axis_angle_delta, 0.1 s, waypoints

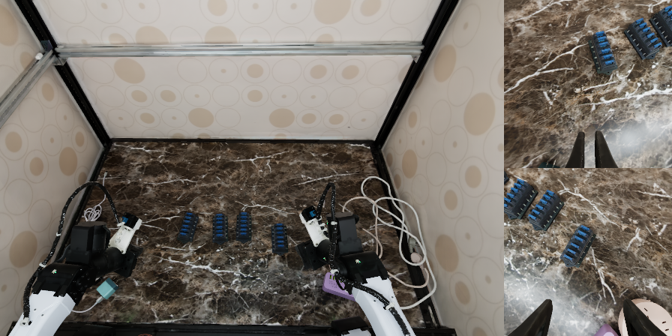R 239 -236 149, 56 28 -78, 44 -90 -1, 70. L 233 243 148, 56 -26 -79, -41 -91 1, 10. Camera -100 -74 929, 62 -1 -79, -2 -100 -1

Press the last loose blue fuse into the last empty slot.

done
